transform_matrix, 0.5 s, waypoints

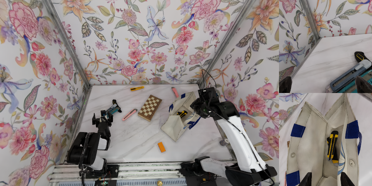R 291 -281 292, 58 -14 -81, -63 -70 -34, 45. L 351 348 121, 93 35 -10, 32 -92 -24, 96. Camera -89 79 899, 63 -2 -77, -2 -100 1
right matrix: 0.516 -0.635 0.575 0.291 -0.705 -0.696 -0.136 -0.281 0.487 -0.335 -0.807 0.292; gripper: 0.045
left matrix: 0.175 0.320 0.931 0.351 -0.196 -0.916 0.351 0.348 0.965 -0.244 -0.098 0.121; gripper: 0.096

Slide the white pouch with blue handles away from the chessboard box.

right matrix: 0.287 -0.399 0.871 0.221 -0.825 -0.564 0.013 -0.325 0.486 -0.723 -0.491 0.245
left matrix: 0.174 0.320 0.931 0.351 -0.195 -0.916 0.351 0.348 0.965 -0.243 -0.097 0.121
